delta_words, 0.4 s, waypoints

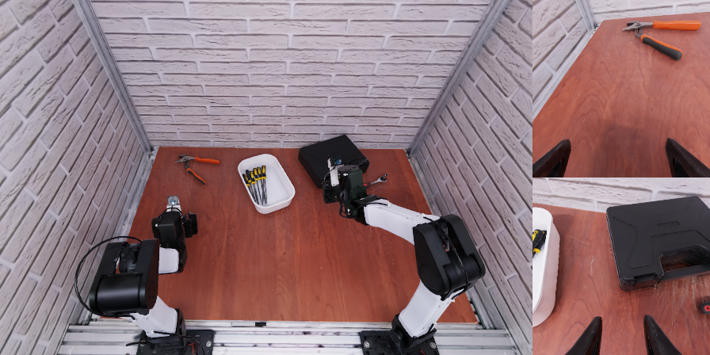R 228 771 588, -16 60 79, 98 -1 20, 36. L -306 831 490, -30 47 83, 95 19 24, 85. Camera 886, 1 78 63, 100 -1 0

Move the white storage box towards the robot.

R left 144 down 12 away 88 tipnear 13 ccw 12 tipleft 4 close 1
